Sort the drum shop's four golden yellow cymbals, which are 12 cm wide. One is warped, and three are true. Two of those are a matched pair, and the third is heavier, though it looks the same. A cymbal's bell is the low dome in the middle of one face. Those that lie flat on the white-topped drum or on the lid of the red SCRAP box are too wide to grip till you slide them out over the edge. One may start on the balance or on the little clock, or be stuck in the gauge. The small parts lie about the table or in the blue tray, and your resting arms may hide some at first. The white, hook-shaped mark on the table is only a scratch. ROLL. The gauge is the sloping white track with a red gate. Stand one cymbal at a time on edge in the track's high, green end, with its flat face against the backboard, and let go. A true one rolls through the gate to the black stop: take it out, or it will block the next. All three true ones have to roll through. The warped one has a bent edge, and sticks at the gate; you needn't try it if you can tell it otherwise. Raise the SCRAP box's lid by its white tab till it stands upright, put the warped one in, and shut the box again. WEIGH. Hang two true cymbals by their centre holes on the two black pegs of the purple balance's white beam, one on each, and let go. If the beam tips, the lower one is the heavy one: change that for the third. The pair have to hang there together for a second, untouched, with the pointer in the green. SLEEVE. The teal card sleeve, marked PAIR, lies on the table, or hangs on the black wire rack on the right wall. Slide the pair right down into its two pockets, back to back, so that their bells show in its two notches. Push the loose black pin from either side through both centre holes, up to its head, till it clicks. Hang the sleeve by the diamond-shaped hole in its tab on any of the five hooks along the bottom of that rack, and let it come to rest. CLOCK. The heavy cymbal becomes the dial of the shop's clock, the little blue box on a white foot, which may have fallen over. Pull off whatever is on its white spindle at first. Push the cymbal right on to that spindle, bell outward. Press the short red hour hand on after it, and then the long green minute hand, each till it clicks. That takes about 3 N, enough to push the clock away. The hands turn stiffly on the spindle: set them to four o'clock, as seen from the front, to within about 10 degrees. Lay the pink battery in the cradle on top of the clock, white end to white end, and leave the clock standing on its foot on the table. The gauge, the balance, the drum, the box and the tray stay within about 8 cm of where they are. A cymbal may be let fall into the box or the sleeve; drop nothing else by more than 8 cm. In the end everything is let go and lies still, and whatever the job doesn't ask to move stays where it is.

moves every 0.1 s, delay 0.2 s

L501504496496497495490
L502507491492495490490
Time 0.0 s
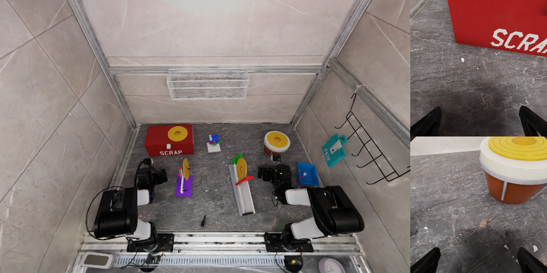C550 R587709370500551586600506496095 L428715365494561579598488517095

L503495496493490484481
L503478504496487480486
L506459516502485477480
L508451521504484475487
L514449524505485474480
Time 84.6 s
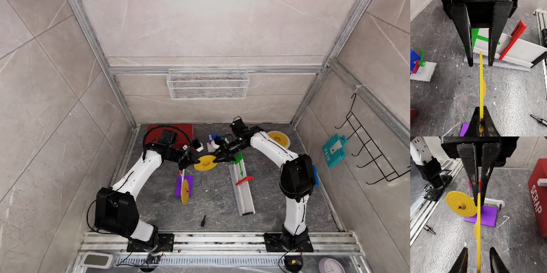C550 R508672359417549474476510597027 L492671355577562513524491403003

R501497501503502499500
R502497501503501499473
R502496501504501499473
R502496501504501499491
R502496500503501499500
R502497501
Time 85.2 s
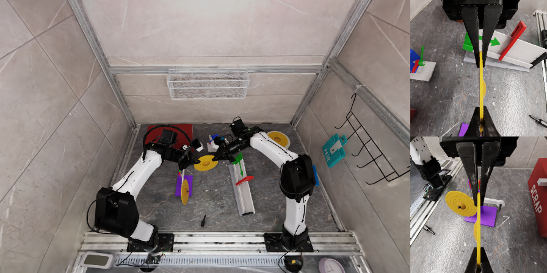C550 R508672359416549475477509597003 L492671355577562513524490403003

R501498501
L498502501
L498502500
L498502500
L499502500
L499502500
L498502500
L498502500
L498502500
L499502500
L499502500
hold
L499502499
L499502499
L499502499
L499502499
hold
L499502499
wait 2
L499501500499500501522
L499501500500500501522
L501499500500500499516
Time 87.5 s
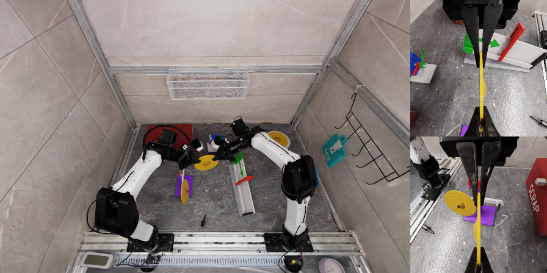C550 R509672359417551477478507597003 L491672355577563514524491403008

R499499499497500501498 L505494502502502496500
R499499499497500501498 L504493498501503496500
R499499499497500501498 L503493495500503496500
R498499499497500502498 L497489492499504496500
R498499499497500502498 L491485489499504496500
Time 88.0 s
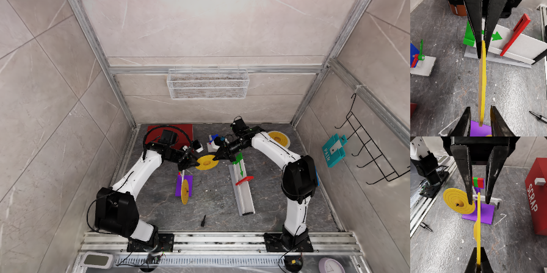C550 R509672359417552478477505597003 L490673355574565513526490404024

R498499499497500501498 L485478492501503496500
R499500499497501501498 L482474494502502496500
R502502500494503497498 L486474497503502496500
R505505500492506494498 L490475498504502495500
R509505502489511489498 L497481496503502495500
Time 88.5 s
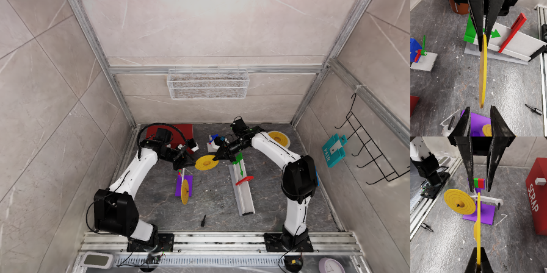C550 R509672359417551477478507597003 L484669355574566513526489404024

R513505505487514484498 L500486495503502496500
R516503507487518481498 L502488495502502496500
R518499509488519480498 L503488496503502496500
R520500509488521479498 L503488497503502496500
R521499509489522479498 L503488497503502496500
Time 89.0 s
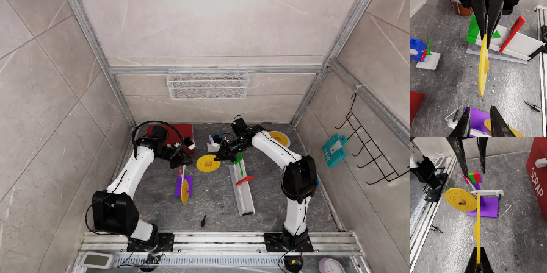C550 R511672359421558479491523597003 L482668355574566513526489404024

R522498509490523479498 L502488498503502496500
R523497509491524479498 L502491498502501497500
R523496509492525480498 L501494499
R522495509493525480498
R522495509494526481498
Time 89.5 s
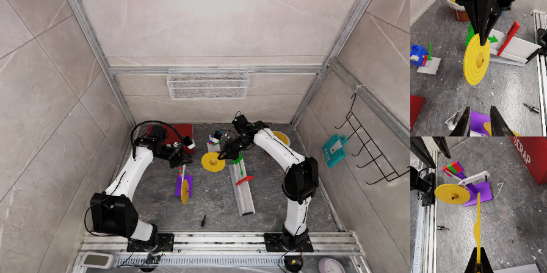C550 R517672361432573487523538590003 L483664354577562513524491403024

R522495509494526481498
R523496509495527482498
R523495510496527482498
R522495510497527483498
R522493510498527483498
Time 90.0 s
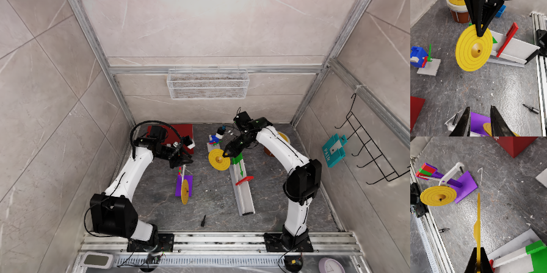C550 R522670364444583495552540575003 L483664354577562513524491403024

R521494509499528484498
R522494509500528484498
R522494509501529484498
R522492511502529485498
R522490511504530486498
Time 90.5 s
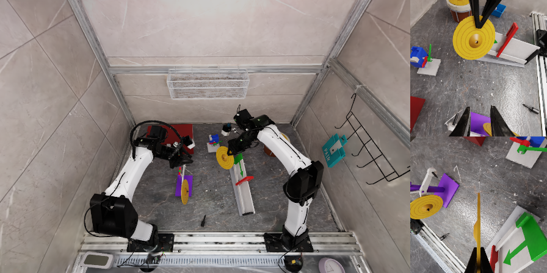C550 R529669366460591505581533549003 L483664354577562513524491403024

R523490512505530486498
R520490514507526488498
R517489517510522491498
R522496516510515493498
R526501513509509494498
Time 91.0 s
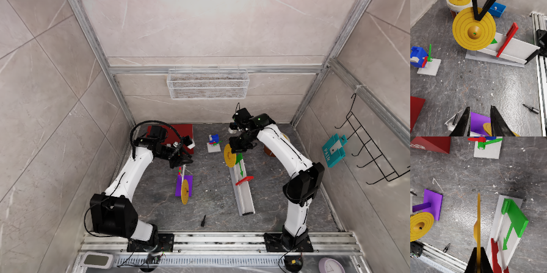C550 R533668367473595513594524524003 L483664354577562513524491403024

R527506511508506495498
R526507512507505495498
R523506512507504495498
R519504511507503495498
R517503510506502494498
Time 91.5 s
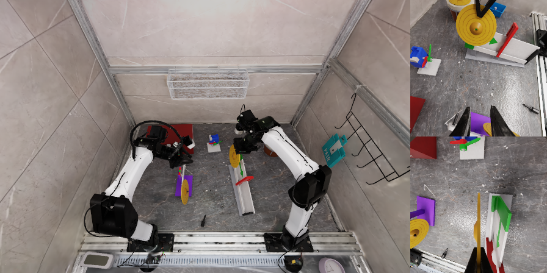C550 R539670367476596517596522516003 L483664354577562513524491403024

R516502509506501494498
R517503509506501494498
R516503508506501494498
R515501508506501494498
R514500509506501494498
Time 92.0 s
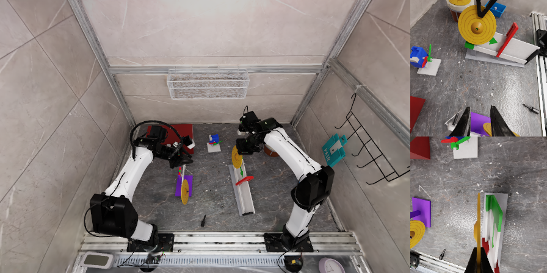C550 R542672367476596516597522514003 L483664354577562513524491403024

R513500509506501494498
R513500509506501494498
R512500509506501494498
R511500509506500494498
R511500509506500495498
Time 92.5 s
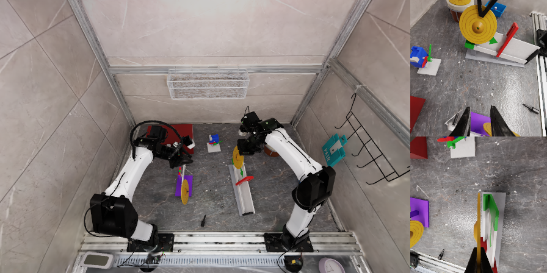C550 R543672367477596516597521513003 L483664354577562513524491403024

R511500509506500495498
R510499508505501495498
R507499506504501496498
R504500504502500497498
R502500502
hold
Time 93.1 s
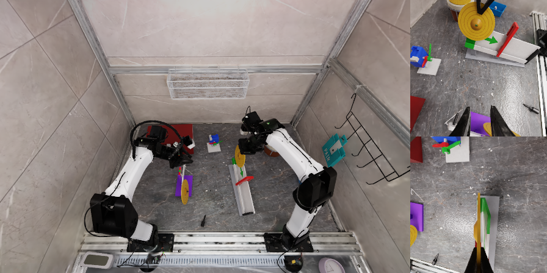C550 R546672369481596521598516514003 L483664354577562513524491403024

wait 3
R499500501500500501498
R498501502
R500503503501500501498
R501506504
R501509505
R502511504
R499511504
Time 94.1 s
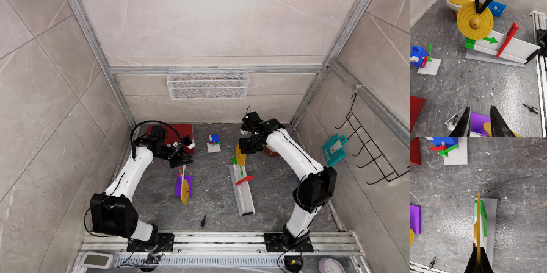C550 R547673370482596522598515514003 L483664354577562513524491403024

R498512503
R497513502
R496514502
R496513500
R495513499
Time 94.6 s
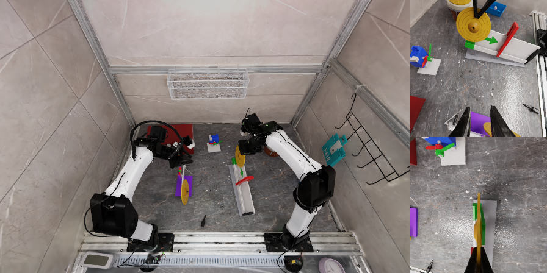C550 R547677371481596522598516514003 L483664354577562513524491403024

R496511498499500500498
R498508498
R499505498
R499505498
R499505498
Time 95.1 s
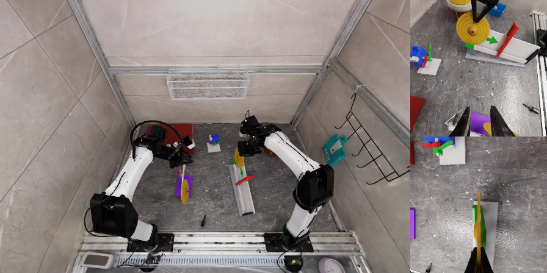C550 R546680371480596522598517514003 L483664354577562513524491403024

R499504498
R499504498499500499521
R499503498499500499521
R499502498499500499515
R499502497
R500502498
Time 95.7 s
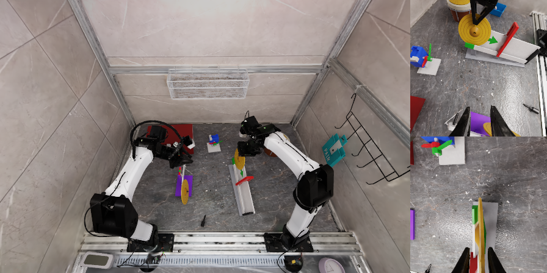C550 R546680372481596522598516514023 L483664354577562513524491403024

R500502498
R501502498
R501502498
R501502497
R501502497498500500500
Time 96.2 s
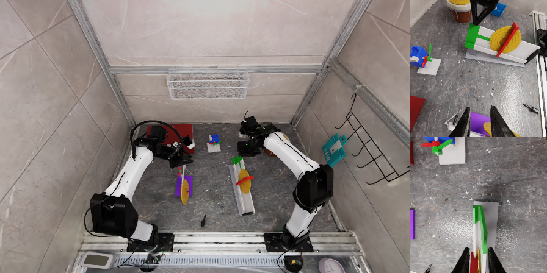C550 R546681371481596522598516514023 L483664354577562513524491403024

R504497493497500499500
R506493489495500498500
R507483491497500499500
R506471496501500501500
R504470502503500502500
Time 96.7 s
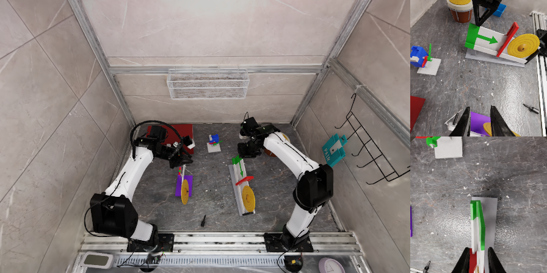C550 R547681368483597518598515513023 L483664354577562513524491403024

R503474503504500502500
R502482502503500502500
R502488501
R502490502
R502490502
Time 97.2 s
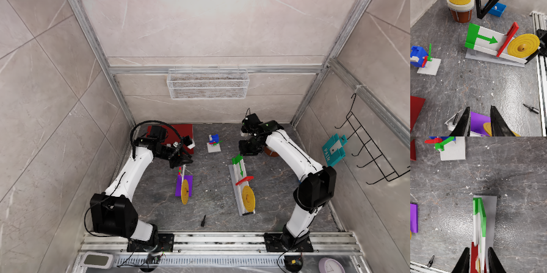C550 R547675369482596520598515514023 L483664354577562513524491403024

R502490502
R502490502
R501490502
R501492502
R500496501
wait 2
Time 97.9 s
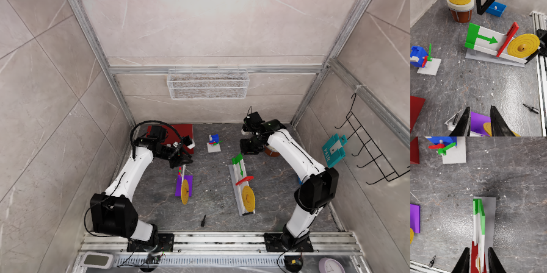C550 R548672369481596522598516513023 L483664354577562513524491403024

hold
hold
hold
hold
hold
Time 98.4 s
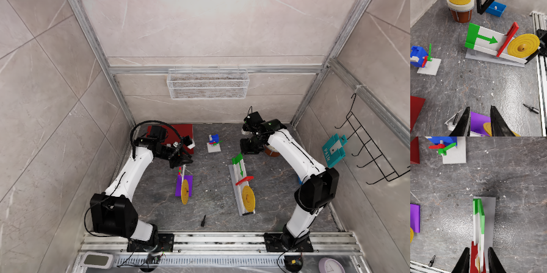C550 R548672369481596522598516514023 L483664354577562513524491403024

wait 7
R497501506502498498514
R494500511505496497514
R485501523507494496526
R479503533508492495519
R476505534508492495510
R476506535509494496519
